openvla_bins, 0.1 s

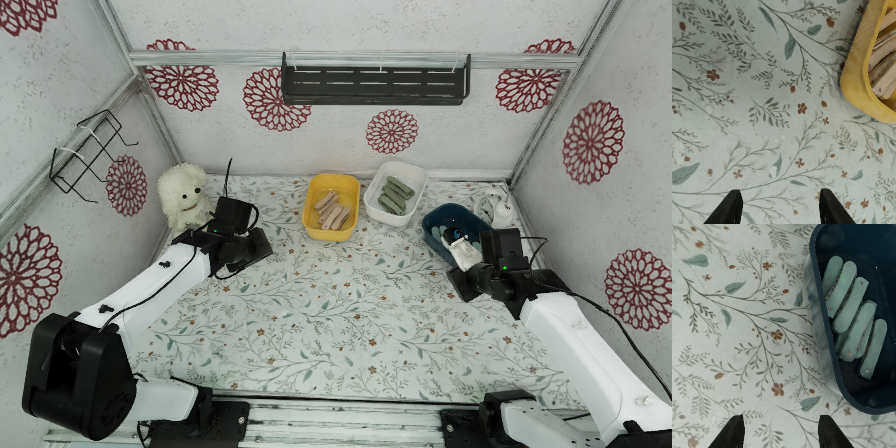R 284 113 742, -8 6 100, 88 -47 10, 46. L -190 66 797, 15 10 98, 88 -46 -9, 46. Camera 792, -1 -63 -77

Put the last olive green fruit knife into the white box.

129 128 127 129 128 128 123 128 128 128 128 128 128 123
